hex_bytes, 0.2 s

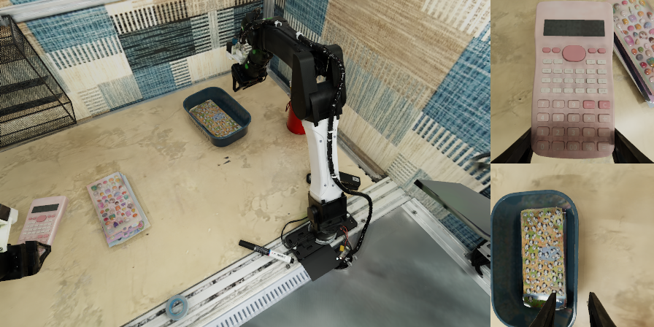R -18 564 717, -38 90 22, 78 18 60, 33. L -488 600 186, -5 84 54, 99 -3 13, 71. Camera 701, 0 81 58, 100 0 0

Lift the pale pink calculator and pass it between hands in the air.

7E675C7B582D7F177FA2390589587A70E806957AED
